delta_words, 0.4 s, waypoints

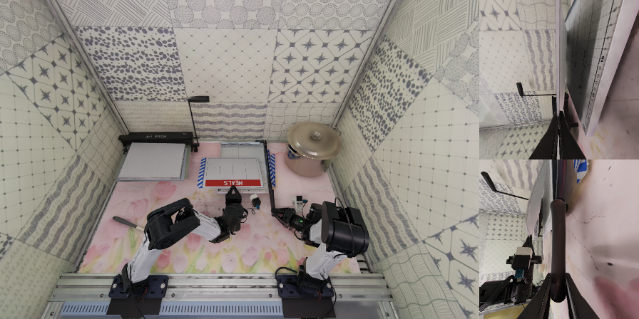R 167 844 394, -79 27 55, 32 95 -2, 22. L -18 791 483, -2 9 100, -3 100 -9, 2. Camera 888, 1 77 64, 100 -1 0

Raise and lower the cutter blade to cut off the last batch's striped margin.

R tipaway 1 close 4 L left 2 up 31 away 1 tipaway 2 tipright 3 close 2
